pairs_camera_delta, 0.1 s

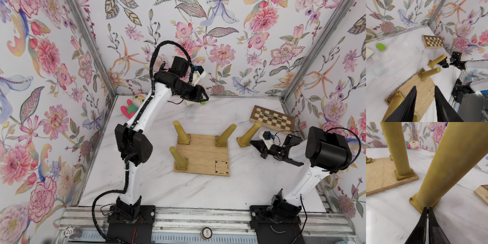R 376 112 949, -73 -28 62, 62 -66 43, 5. L 91 -108 788, 74 20 64, 61 21 -76, 34. Camera 858, -1 -61 -79

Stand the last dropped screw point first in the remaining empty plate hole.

R: position x=-1 y=+3 z=+2 rotation rx=-0.5 ry=-0.2 rz=+0.0 grip=-4 | L: position x=+0 y=+0 z=+0 rotation rx=+0.1 ry=-0.1 rz=+0.0 grip=-1
